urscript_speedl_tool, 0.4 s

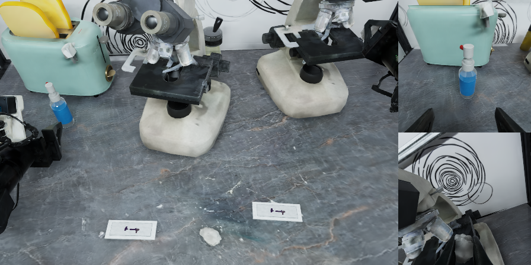R 342 328 562, -8 4 100, 90 43 6, 23. L -341 477 440, 4 23 97, 100 -1 -4, 72. Camera 553, -1 75 66, 100 2 0

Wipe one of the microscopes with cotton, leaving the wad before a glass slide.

speedl(in_tool([-0.003, 0.013, -0.107, -0.23, 0.10, 0.01]), a=5) # right
rq_move(214) # right
speedl(in_tool([0.000, 0.000, 0.000, 0.00, 0.00, 0.00]), a=5) # left
rq_move(61) # left
